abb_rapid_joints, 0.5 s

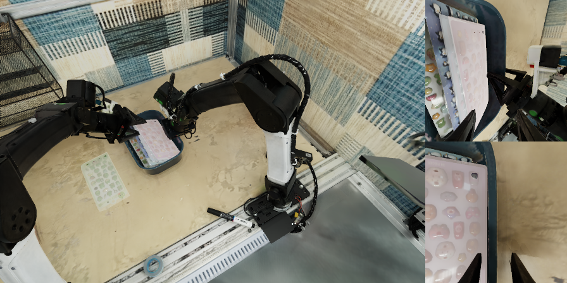R joints 27 105 66 -25 1 23, 379 -116 41, 38 18 -91, 8 -98 -16, 35. L joints -28 113 90 -35 38 -44, 382 -12 137, 8 -73 -68, 5 -67 74, 46. Camera -136 7 701, 51 -28 -81, -49 -87 0
T_ROB_R: MoveAbsJ [27.1,104.9,66.0,-24.8,0.9,23.2], vmax, fine, tool0;
T_ROB_R: g_MoveTo 35.1;
T_ROB_L: MoveAbsJ [-27.6,113.1,90.4,-34.9,37.7,-43.5], vmax, fine, tool0;
T_ROB_L: g_MoveTo 46.0;

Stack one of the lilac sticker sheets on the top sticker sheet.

T_ROB_R: MoveAbsJ [27.1,104.8,66.0,-24.8,0.9,23.2], vmax, fine, tool0;
T_ROB_R: g_MoveTo 35.2;
T_ROB_L: MoveAbsJ [-27.7,116.5,86.4,-30.1,36.9,-43.5], vmax, fine, tool0;
T_ROB_L: g_MoveTo 46.1;
